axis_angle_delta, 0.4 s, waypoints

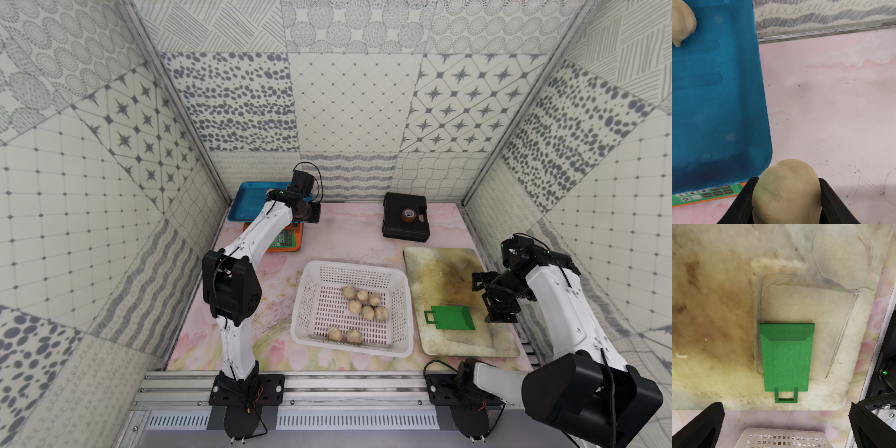R 189 -371 145, 0 0 -100, -100 1 0, 90. L 503 149 182, 56 -12 -82, -17 -99 3, 42. Camera -46 60 799, 63 0 -77, 0 -100 0

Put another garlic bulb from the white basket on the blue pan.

right position: 0.0 0.0 0.0; gripper: 9.0
left position: 12.5 4.7 2.8; rotation: -0.04 -0.97 0.24 19.3; gripper: 3.6
